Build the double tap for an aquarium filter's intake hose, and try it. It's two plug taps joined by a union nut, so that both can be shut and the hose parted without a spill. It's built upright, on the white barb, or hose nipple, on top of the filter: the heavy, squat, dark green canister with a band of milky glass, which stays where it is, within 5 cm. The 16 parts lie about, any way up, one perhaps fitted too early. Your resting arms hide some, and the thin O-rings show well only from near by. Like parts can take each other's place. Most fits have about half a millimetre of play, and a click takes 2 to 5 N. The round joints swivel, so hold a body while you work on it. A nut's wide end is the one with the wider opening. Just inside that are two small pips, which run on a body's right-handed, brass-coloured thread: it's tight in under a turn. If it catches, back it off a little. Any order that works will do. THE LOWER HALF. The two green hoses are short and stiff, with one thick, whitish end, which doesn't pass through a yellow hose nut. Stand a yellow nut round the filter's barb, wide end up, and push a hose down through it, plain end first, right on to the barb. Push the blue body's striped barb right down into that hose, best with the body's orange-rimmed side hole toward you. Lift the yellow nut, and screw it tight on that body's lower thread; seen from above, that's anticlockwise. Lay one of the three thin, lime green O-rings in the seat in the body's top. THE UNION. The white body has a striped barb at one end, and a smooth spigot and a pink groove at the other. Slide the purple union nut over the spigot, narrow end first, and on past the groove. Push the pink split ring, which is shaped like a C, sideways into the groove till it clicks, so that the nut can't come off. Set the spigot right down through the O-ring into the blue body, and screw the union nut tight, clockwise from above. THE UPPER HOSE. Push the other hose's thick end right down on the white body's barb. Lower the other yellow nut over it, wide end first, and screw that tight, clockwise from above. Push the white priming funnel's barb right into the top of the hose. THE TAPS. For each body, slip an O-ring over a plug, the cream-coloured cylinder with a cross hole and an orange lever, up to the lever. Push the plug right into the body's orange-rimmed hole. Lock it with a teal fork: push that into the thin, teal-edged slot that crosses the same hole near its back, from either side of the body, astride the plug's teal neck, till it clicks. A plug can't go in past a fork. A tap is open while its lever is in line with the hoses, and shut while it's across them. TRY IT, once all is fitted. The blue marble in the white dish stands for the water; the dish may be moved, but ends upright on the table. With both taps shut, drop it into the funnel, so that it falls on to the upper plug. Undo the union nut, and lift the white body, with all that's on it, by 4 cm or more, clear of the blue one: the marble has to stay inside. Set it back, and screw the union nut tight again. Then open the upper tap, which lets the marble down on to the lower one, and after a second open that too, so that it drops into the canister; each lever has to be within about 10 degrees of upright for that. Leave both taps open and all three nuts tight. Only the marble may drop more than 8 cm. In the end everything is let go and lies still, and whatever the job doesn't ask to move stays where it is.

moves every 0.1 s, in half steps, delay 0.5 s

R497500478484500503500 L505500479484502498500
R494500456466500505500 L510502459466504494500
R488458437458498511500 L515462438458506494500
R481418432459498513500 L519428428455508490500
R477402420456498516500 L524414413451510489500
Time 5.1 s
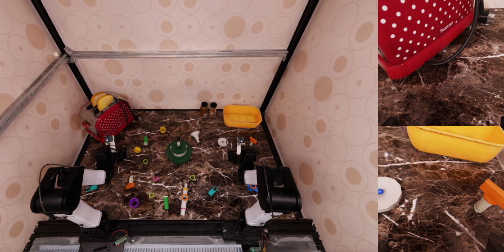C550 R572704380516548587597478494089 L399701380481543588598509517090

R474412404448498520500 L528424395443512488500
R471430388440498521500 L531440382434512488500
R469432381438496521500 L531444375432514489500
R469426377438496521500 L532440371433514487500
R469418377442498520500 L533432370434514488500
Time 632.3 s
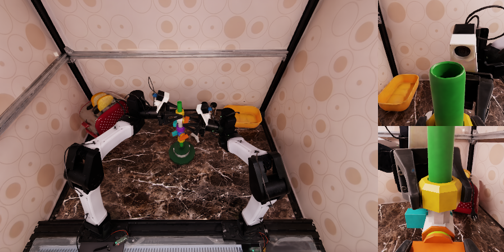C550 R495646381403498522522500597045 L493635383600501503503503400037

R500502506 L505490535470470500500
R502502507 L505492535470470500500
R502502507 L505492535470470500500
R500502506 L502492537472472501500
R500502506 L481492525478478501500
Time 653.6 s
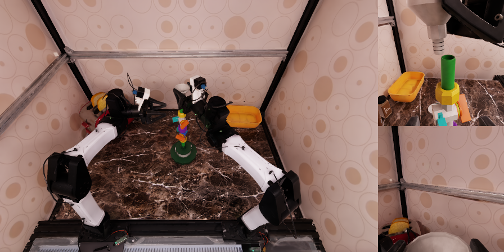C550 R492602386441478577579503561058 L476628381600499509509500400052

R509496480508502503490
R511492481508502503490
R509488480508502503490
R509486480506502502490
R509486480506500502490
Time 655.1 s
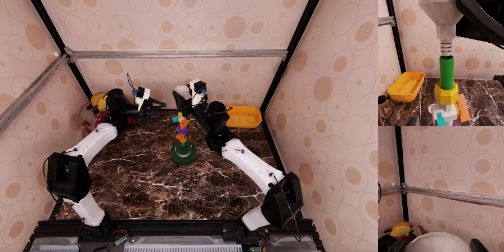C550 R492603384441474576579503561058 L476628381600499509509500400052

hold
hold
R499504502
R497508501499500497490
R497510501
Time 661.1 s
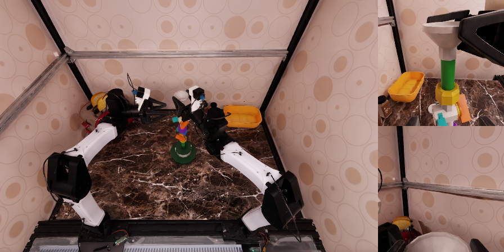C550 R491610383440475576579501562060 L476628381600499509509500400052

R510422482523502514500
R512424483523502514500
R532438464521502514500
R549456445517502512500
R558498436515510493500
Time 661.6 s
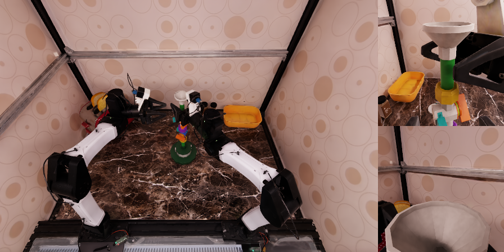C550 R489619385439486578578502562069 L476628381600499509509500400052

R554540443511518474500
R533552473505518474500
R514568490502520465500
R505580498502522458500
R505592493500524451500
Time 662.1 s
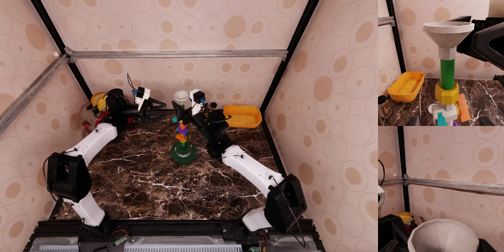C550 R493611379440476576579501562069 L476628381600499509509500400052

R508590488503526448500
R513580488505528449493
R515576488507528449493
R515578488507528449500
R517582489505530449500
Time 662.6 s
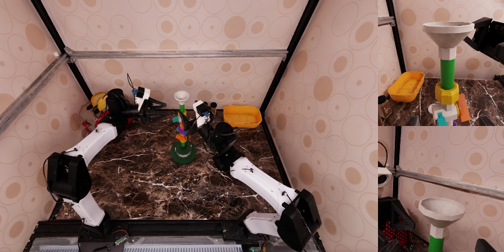C550 R498617372444479580583484553069 L476628381600499509509500400052

R517580489505530449500
R517576489506530451500
R517556493504522463500
R515546495504518470500
R511538493504514476500
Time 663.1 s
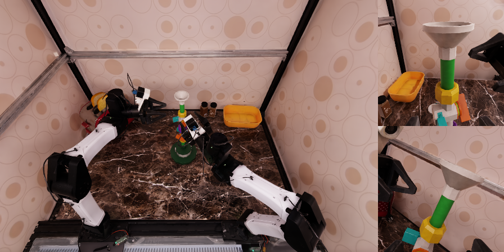C550 R499628367451489587581458540063 L476628381600499509509500400052

R506540489503510480500
R503540491502508482500
R504534499501506485500
R502528507500504489500
R499530510499504491500
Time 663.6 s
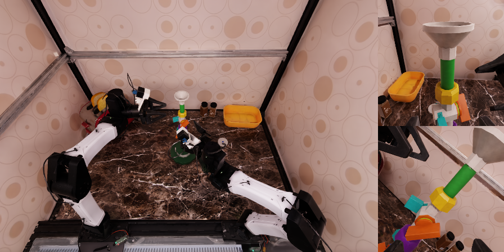C550 R500638364461497592572437528063 L476628381600499509509500400052

R495534513497504490500
R493538514497504490500
R496530511498502493500
R499522508
R501518504
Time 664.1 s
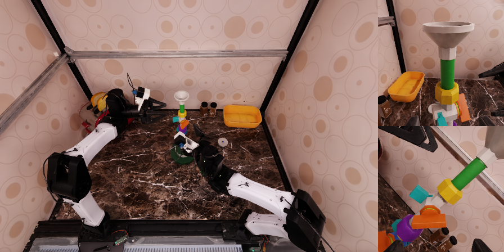C550 R500641363463498593568431525063 L476628381600499509509500400052

R501518504
R501520504
R501522504
R501518503
R499510502
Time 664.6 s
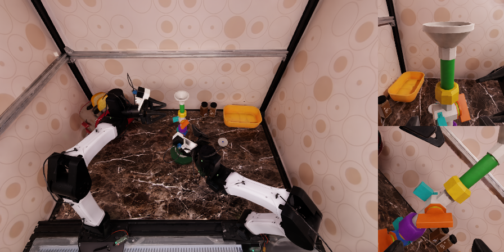C550 R499643365464499593566429525063 L476628381600499509509500400052

hold
hold
hold
R492500516499498497500
R487498531499498496500
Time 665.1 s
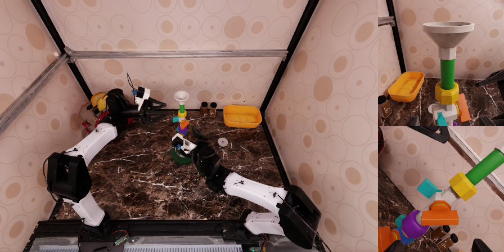C550 R498645365464500593565429525063 L476628381600499509509500400052

R485496531
R483480530
R484470526506498502500
R486468529505498504500
R489472526
R490474522
R491474520
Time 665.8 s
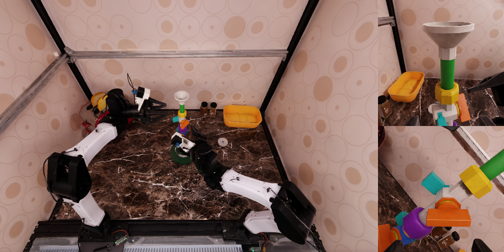C550 R498649369465504594563427526063 L476628381600499509509500400052

R491474520503500503500
R489474519
R490476516
R494478511
R495480507
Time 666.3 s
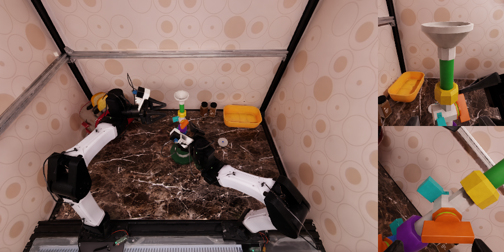C550 R496649373465504594563427526063 L476628381600499509509500400052

R496478505
R496478505
R496478505
R496480505
R497490501
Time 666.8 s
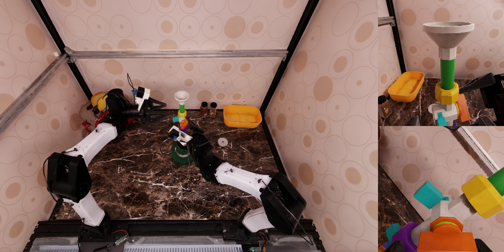C550 R495649376466504594563427526063 L476628381600499509509500400052

hold
R498504499
R500504500
R500504500
hold
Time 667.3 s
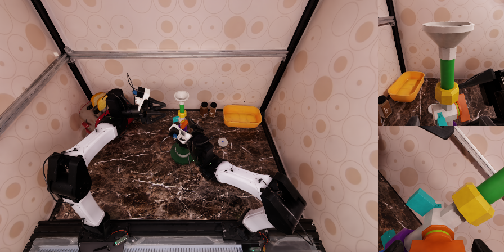C550 R495646377465502594564427525063 L476628381600499509509500400052

hold
R500502500500500500471
R500502500500500500471
R500502500500500500485
R500502500500500500489
R500500500500500500489
R500502500500500500489
hold
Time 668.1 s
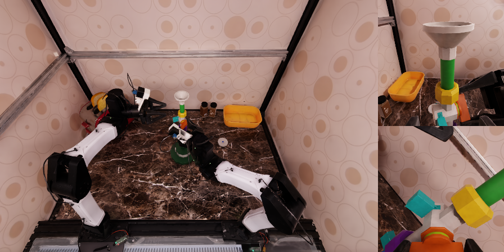C550 R495645377465502594564427525047 L476628381600499509509500400052

hold
R500500500489500530490
R500502500476500562490
R500502500467500588490
R500502500462500601490
R500502500460500609490
R500502500459500611490
R500502500469500582490
R500502500479500554490
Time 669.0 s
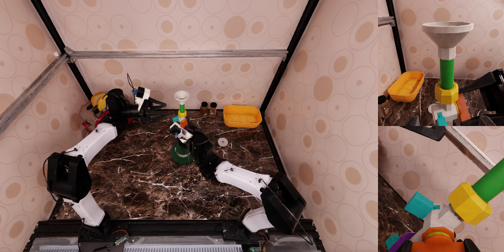C550 R495645377465502594573438529045 L476628381600499509509500400052

R500502500488500530490
R500502500493500519490
R500502500496500511490
R500502500497500508490
hold
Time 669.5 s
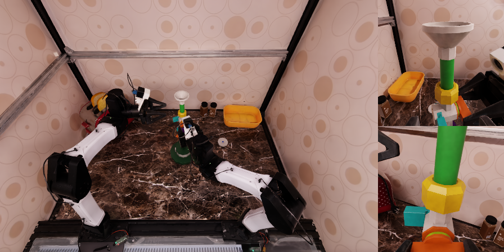C550 R495645377465502594593495535045 L476628381600499509509500400052

hold
hold
hold
R500502500500500500514 L499504497501492498511
R500502500500500500513 L499508496503482499511
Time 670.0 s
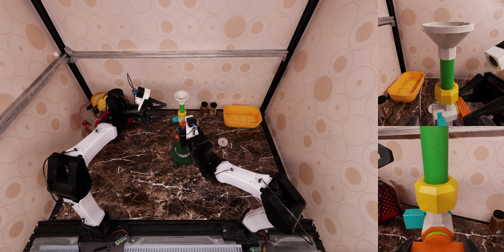C550 R495645377465501594594502535045 L476628381600499509509500400052

R500502500501500498510 L496514488503476497506
L495510483505472498500
R512506472497500497500 L496512482508470496500
R522516444494500494500 L500516483508470496500
R526516443494502494500 L501512490508476496500
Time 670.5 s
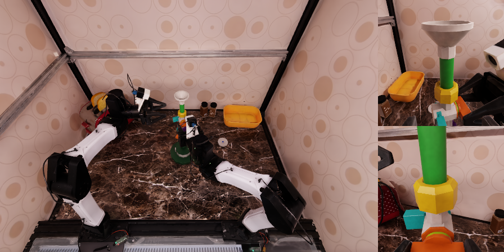C550 R494646377465501594594504535052 L475629380599500510510500401060

R536522445487500493500 L501510496506476496500
R547538455480500491500 L499510496506476496500
R559564453469500485500 L499514491505474498500
R550560460473500486500 L501508492505478498500
R552564465471498486500 L500508494506476496500
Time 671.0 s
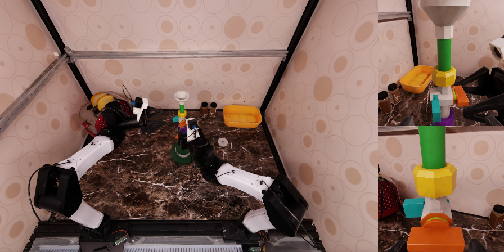C550 R496648373464504593593503536057 L473634376596500526526499404062

R558574467467496484500 L500514494506472496500
R568582464464494483500 L500522489504470495500
R547562468470492488500 L498510495506476496500
R546564472469492487462 L497510497506470496500
R551572475467492486462 L495514496506466494500
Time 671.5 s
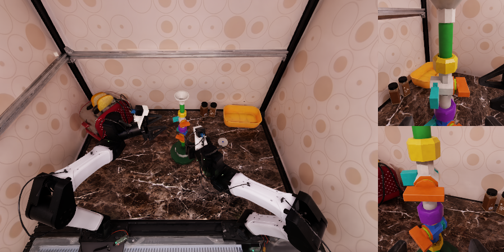C550 R504652364464514592593503536057 L473638373592499540540500408062

R559574476465492486480 L500524489505464493500
R565576484465492486500 L499524491505460493500
R560574491465490484500 L498522495507458492500
R553572495467488484500 L495518496507458492500
R546570501468488482500 L496516501507460492500
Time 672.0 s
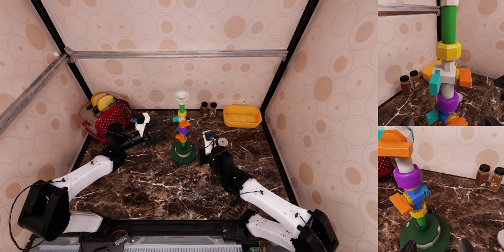C550 R517663361465532588593503536020 L473645370584499555555499416062

R543568511467488484500 L497512503507462492500
R546560520469490485500 L499514502507462492500
R526530516481490489500 L497510503505472491500
R522520522484490490500 L498518506502474494500
R526524530483490488500 L502522507502474494500
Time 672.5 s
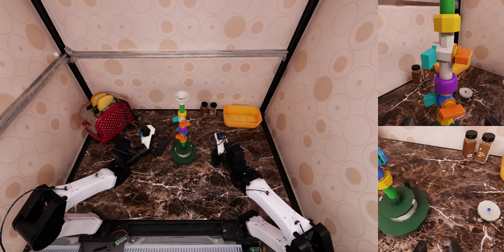C550 R531673363470549582595504532020 L475653365573499569569499427062

R536536542477494486500 L509528503500474494500
R534532531481496489500 L508528501499480496500
R527532531481494489500 L506526502499480496500
R527532537478494490500 L506522502501478496500
R535538552474496489500 L513528500499480496500
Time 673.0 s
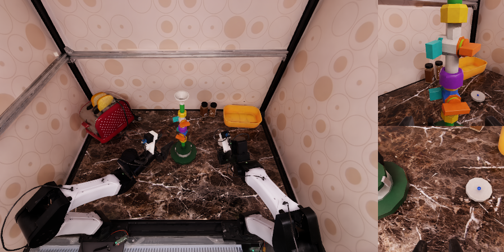C550 R540685367474565571595503532020 L476656364560496580580499440062

R525530536478496490500 L508524501499484497500
R521526537482496492500 L505522504499484496500
R517520542484496490500 L508518503501484496500
R521522554484498490500 L515524501501486498500
R522522546486500491500 L513520500501488498500
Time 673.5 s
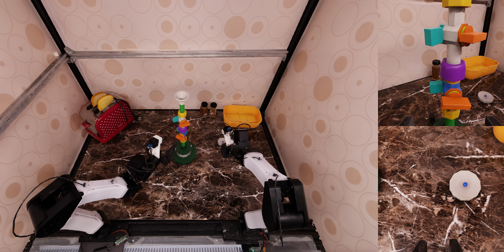C550 R548694377480576561596501529020 L479662363551496586586498449062

R517524531487500493500 L516514503501490498500
R510522520489498494500 L520510505501492496500
R505522517489498496500 L523510506501494498500
R504518512491498497500 L523508506
R503514510491498497500 L521504505
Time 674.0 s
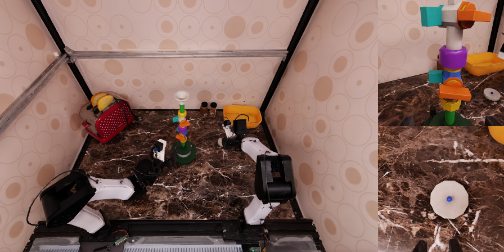C550 R552700389484583554596501528020 L481667363544498590590498456062

R503510503493498495500 L518500504
R503504499493498495500 L518498508
R504502495495498496500 L519496513501498496500
R502502494495496496500 L520498515
R502502494495496496500 L517502517
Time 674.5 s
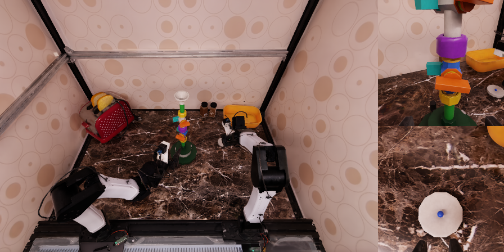C550 R554704395485585550596501527020 L483671364540500592592499460062

R502502494494496498500 L514506513
R502502494 L512506508
R501502496 L511502506
R501504496 L511502504
L511502504
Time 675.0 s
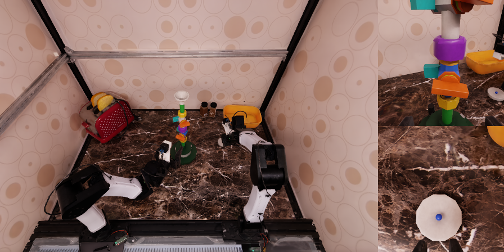C550 R554705396485585550596500527020 L485671365539499592592498461062

L509502505
L507500505
L504496501
L504496499
hold
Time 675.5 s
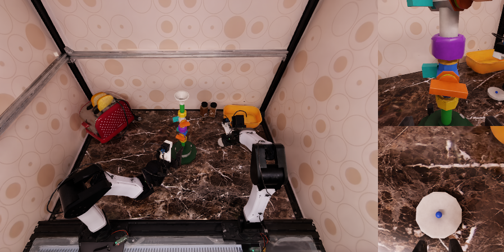C550 R554705395486587548596500529020 L485672365539499592592499461062

hold
hold
hold
hold
L500502494502502511500
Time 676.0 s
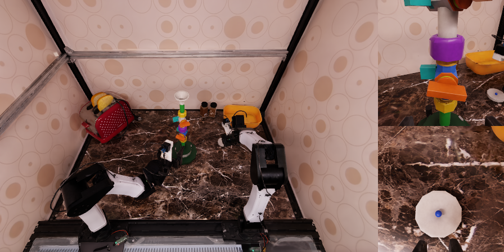C550 R554705395486587547596500529020 L486672366539499592592498461062

L502504488507504523500
L500502483509506529500
L496502480508508530500
L496502486506506525500
L496500494504504518500
L499504502503504516500
L501504503502504511500
L502502501501504509500
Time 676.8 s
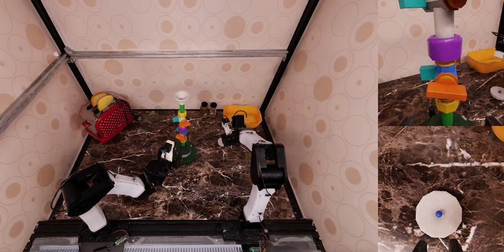C550 R554705395485587547596500529020 L486672366539499592592505461062

L502502501499504508500
L501502503500504506500
L500502500500504506500
L500502500500502506500
hold
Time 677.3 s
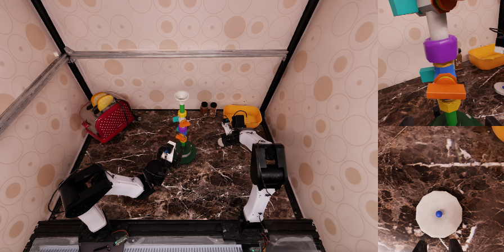C550 R554705395485587547596500529020 L486671366540499592591513461062

hold
L500496500
L498492499
L498492499
L498492499
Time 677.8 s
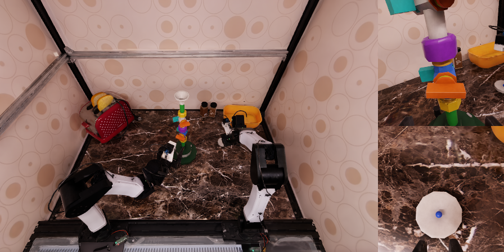C550 R554705395485587547596500529020 L486672366541500591590515460062

L500496500
L499498502
hold
R498512512503504499500 L507500515
R493522525506508500500 L515500529500500500500
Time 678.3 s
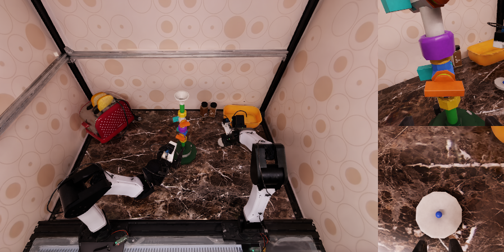C550 R554705395485587548596500529020 L486672366541501591590516459062

R494522523504510499500 L517504529
R497524520503508499500 L518520527496502505500
R495520515 L517530525493502508500
R493520514 L517530525493502508500
R492520512 L515528524494502506500
R492518510 L512530519494502506500
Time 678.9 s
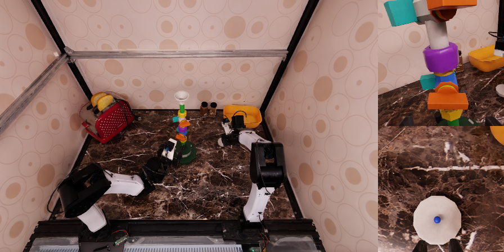C550 R554708397486586549596500527020 L487668369540497592591514461062

R493516508501502498500 L510532518494500506500
R494516506498502499500 L510532518494500504500
R494518504 L512530519496500505500
R494512504 L509530516494500504500
R495508502 L507526509494500504500
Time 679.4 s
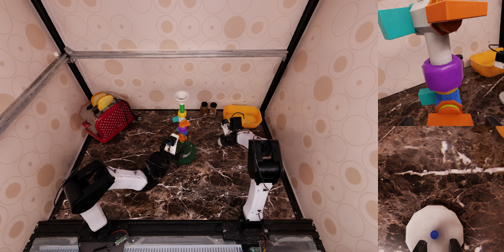C550 R554712399486586549597500526020 L489667373540497592591514461062

R496504501 L505526504496500505500
R496504499 L506528502496502505500
R494504498 L506528502494502504500
R494504498 L506528502494502504500
R496504499 L504524501
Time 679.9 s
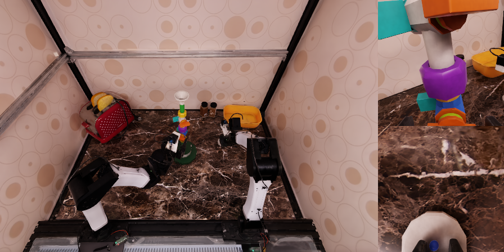C550 R553715401486586549597501526020 L490668376540498592591515461062

R499504497 L501518503
R503504499 L500508500
R503504499 L500504500
R503504499
R501504498
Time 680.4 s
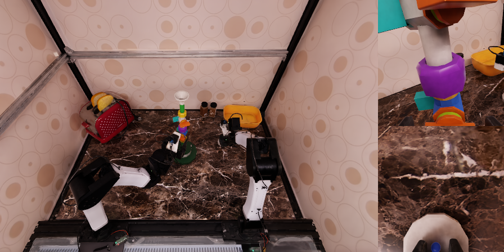C550 R552715401486586549597501526020 L491670376540499592591516460062

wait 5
R501502498498498499487 L500500500500500500472
R501502496498500499487 L500500500500500500472
R499502496498498499494 L500500500502500501485
R499502496 L500500500502500501490
R499502496 L500500500502500501490
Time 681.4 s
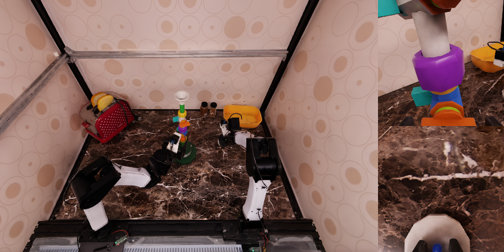C550 R552715401487586549597501525020 L491671377540501592590516460062

R499502496 L500500500500500500490
R499502496
R499502496
R499502496 L500500500495500490490
R499502496 L500500500491500478490
L500500500490500473490
L500500500490500473490
L500500500491500482490
L498500499494500487490
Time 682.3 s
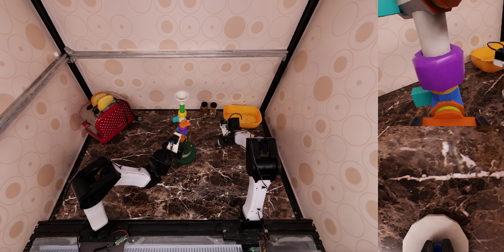C550 R553715401487586549597500525007 L491671377540501592590515460045

L498500499496500492490
hold
hold
hold
R499490491496500501500
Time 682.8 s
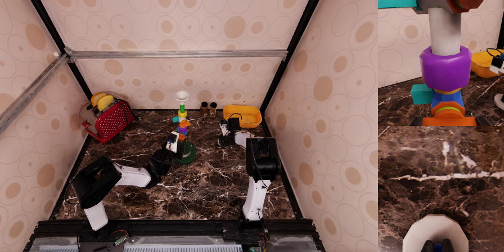C550 R553715401487586549597500525007 L491671377540500592592503460045

R501478485491500501500
R497460484495500502500
R494440487
R486420485509498505500
R479398488519496507500
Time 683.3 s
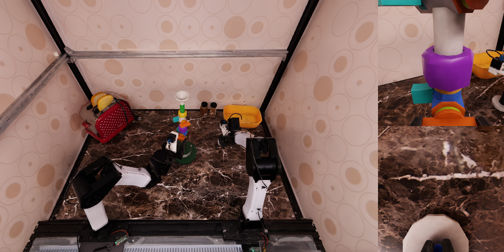C550 R553715401487586549597500526007 L491671377540500592592500460045

R470380489526496509500
R467380480528496510500
R463384472526496511500
R461388465524496510500
R459380465526496511500
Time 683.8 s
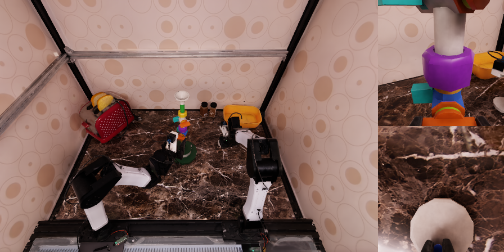C550 R552712395486590541596502526007 L491671377540500592592499460045

R458372462527496514500
R454364463529496514500
R452362462529496514500
R451360466529496514500
R451352470531496515500
